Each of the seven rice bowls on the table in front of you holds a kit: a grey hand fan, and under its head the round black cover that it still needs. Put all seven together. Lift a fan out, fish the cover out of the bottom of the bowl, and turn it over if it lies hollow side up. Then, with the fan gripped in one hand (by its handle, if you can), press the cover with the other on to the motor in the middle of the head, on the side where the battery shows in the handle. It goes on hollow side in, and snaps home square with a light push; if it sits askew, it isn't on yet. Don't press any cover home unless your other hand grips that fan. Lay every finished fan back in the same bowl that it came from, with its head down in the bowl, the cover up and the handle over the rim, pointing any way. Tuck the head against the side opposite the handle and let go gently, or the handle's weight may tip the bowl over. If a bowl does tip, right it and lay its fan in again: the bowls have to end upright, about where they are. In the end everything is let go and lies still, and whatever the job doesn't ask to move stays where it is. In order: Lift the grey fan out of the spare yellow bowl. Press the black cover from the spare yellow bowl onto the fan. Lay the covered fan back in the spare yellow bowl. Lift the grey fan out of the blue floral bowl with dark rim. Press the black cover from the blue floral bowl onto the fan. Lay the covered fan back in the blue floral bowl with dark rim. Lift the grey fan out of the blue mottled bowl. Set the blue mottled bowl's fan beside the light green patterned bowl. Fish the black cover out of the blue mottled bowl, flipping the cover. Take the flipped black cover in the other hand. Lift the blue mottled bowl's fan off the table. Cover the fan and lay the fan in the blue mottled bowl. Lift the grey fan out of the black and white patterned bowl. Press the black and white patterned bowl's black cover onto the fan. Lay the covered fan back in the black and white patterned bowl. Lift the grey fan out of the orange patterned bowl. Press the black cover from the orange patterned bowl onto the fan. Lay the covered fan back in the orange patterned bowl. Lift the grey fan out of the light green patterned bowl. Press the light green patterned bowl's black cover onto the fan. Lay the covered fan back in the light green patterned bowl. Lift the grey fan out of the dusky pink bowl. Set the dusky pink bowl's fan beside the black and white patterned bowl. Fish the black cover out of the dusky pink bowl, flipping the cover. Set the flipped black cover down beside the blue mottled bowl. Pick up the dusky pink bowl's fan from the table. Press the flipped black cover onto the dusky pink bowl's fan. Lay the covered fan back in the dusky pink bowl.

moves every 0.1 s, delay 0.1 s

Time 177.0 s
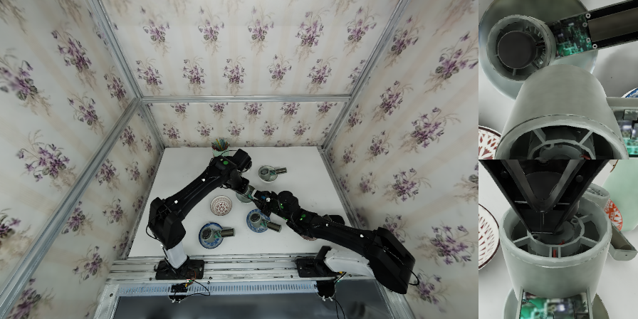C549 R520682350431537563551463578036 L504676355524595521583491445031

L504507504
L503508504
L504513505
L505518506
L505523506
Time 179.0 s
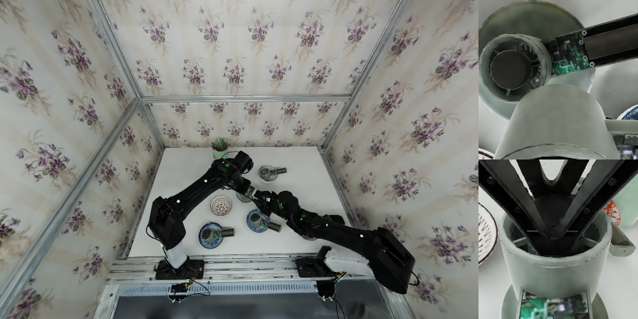C549 R520682351432537563552464577036 L506679357526593524583491444031

L497502498498499502490
L497503498498499502490
L498503498
L497503498
L498503498
L498503499
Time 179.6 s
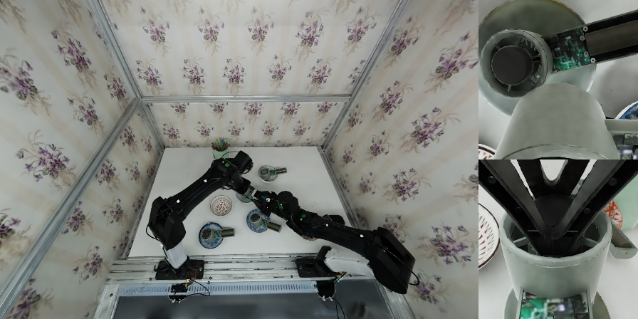C549 R520682350432537563552464577036 L506679356525594523583491445031

L499502499
L499502500
R502501501 L500503500
R502501501 L500504500
R502502501 L500504500
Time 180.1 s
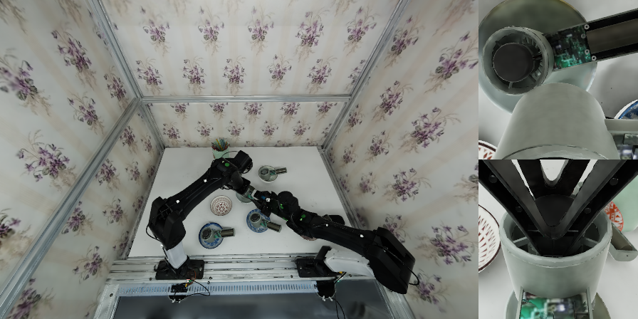C549 R519682350431537563552464578036 L506678356525594523583492445031

R502502501 L500504500
R502502501 L500504500499501501514
R502501501 L500503500499501501507
R501500501 L500502500499501500505
hold
R501499502
R501499502
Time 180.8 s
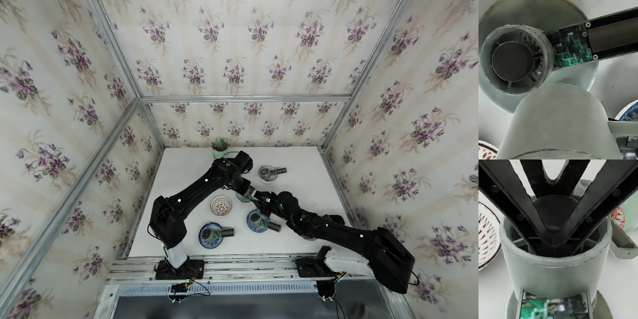C549 R520682350431537563551464578036 L506679356524595522583492445037

hold
L498492497
L496484495
L491470493500500500500
L487458492501499499500
R503505501498501498490 L487458492
R505513499496501495490 L476469501501494498500
R506520497495501494490 L465477511501490498500
